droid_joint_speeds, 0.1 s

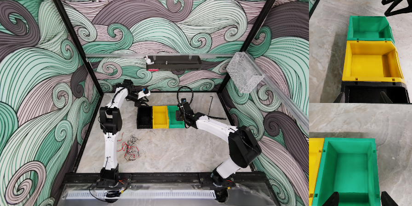R joints 32 95 61 -16 21 22, 397 -129 137, 71 2 -70, 3 -100 0, 54. L joints -6 135 126 -71 53 76, 470 115 169, 2 -80 -59, -100 -4 1, 44. Camera -129 61 880, 64 0 -76, 0 -100 0

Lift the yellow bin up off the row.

[0.26, 0.31, 0.31, -0.07, 0.14, 0.20, 0.41, 0.00, 0.00, 0.00, 0.00, 0.00, 0.00, 0.52]
